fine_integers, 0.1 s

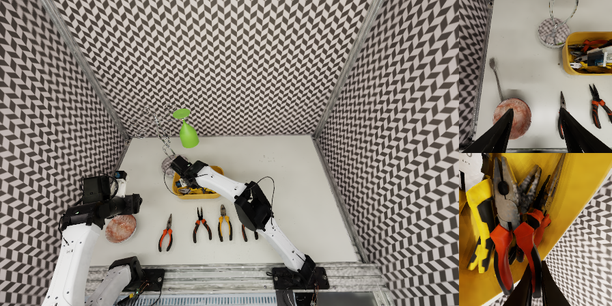R 417 74 87, 64 -13 -76, 74 38 56, 13. L 232 329 183, 57 1 -82, 1 -100 0, 67. Camera -106 -51 869, 64 0 -77, -1 -100 -1
41731,7388,8652,14204,20160,3742,1333,23245,32923,18286,-29955,-121,-9342,6665

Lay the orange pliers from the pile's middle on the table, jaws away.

41594,7320,13643,15315,20344,4316,0,23241,32922,18278,-29963,-137,-9315,6672
